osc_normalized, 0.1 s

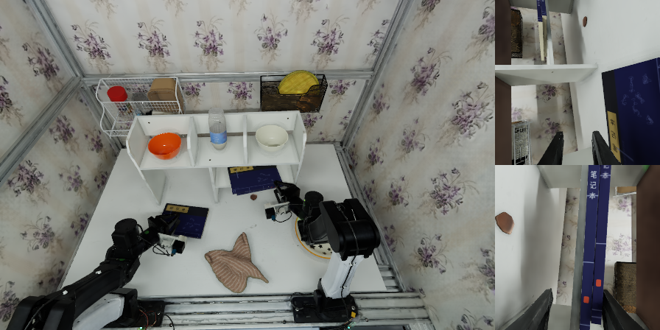R 396 -184 118, 81 57 -12, 9 7 99, 46. L 273 185 113, 75 -59 -30, -28 13 -95, 25. Camera -144 -63 876, 66 -1 -75, -2 -100 -1

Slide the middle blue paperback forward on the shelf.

[-0.010, 0.030, 0.000, 0.000, 0.000, 0.021, -0.04, 0.025, -0.102, 0.013, -0.005, -0.043, -0.013, 0.30]
